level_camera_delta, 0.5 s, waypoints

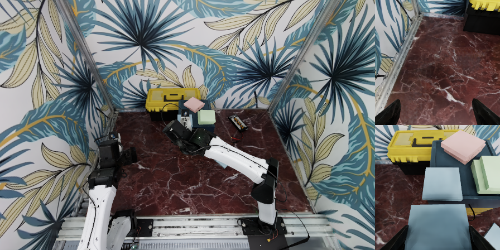R 0 612 446, -6 61 79, 100 2 6, 74. L -286 678 371, -18 66 73, 97 2 23, 93. Camera 882, 2 78 62, 100 -2 0

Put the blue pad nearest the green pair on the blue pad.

R502480555502501496489 L500502497503511500501
